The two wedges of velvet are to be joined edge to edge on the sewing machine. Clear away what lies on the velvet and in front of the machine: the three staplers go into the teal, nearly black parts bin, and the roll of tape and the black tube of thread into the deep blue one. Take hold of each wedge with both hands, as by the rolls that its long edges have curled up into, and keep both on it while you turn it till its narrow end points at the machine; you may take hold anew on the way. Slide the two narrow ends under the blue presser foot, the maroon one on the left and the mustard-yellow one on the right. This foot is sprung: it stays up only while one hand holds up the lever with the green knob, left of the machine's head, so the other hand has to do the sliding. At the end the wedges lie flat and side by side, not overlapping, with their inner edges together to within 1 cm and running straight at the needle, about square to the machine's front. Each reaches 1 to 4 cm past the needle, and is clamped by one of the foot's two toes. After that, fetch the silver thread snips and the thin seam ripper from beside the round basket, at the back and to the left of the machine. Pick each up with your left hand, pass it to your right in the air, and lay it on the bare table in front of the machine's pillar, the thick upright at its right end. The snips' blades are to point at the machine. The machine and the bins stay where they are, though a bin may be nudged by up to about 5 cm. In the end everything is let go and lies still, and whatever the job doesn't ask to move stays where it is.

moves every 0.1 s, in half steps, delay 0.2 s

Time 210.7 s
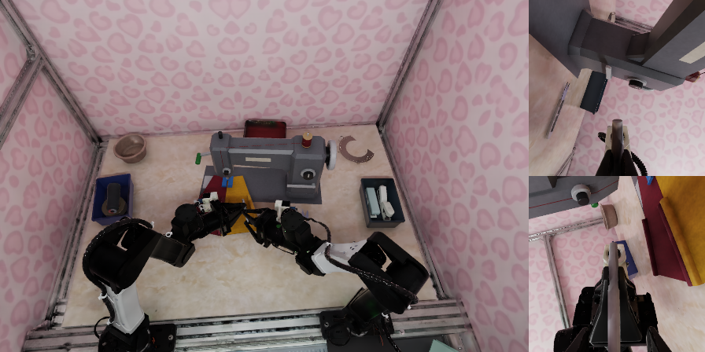C556 R483717356419524553508595469043 L483719366585510551494405529007

R497498512
R497498512
R497498510
R500498508
R500498504
hold
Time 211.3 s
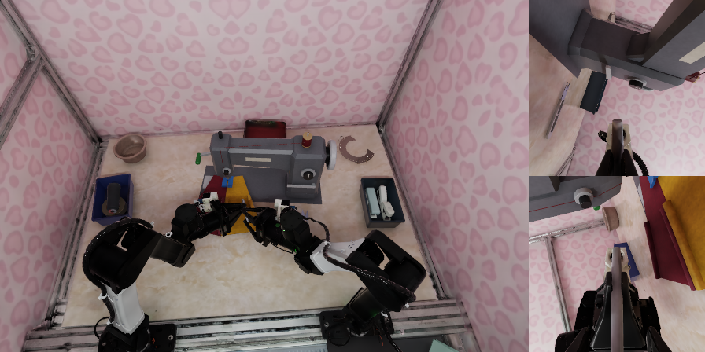C556 R482717357420523555507595470043 L483719366585510551494405529007

hold
hold
hold
R500502500500500500460
R500502500500500500460
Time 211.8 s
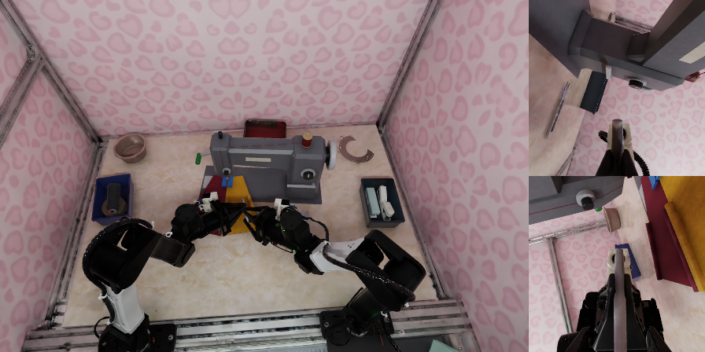C556 R482716358420523555507595470043 L483719366585510551494405529007

R500500500500500500478
R500498500500500500493
R500498500500500500493
R500498500500500500493
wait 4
L500502500500500500529
L500502500500500500529
L500500500500500500522
